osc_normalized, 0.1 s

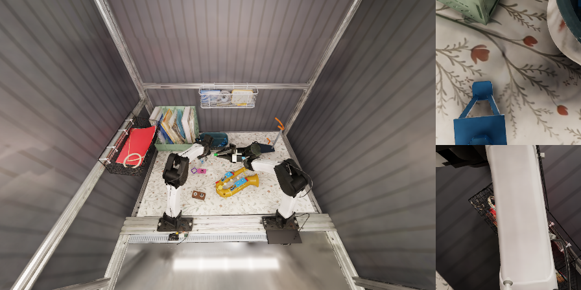R 285 47 311, -23 96 18, 64 1 77, 12. L 463 175 70, 44 21 -87, 45 -89 1, 45. Camera -125 54 897, 63 0 -77, -1 -100 -1

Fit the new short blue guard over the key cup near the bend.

[0.000, 0.000, 0.000, 0.000, 0.000, 0.000, 1.00, -0.018, 0.007, -0.005, 0.002, -0.001, 0.017, -0.03]
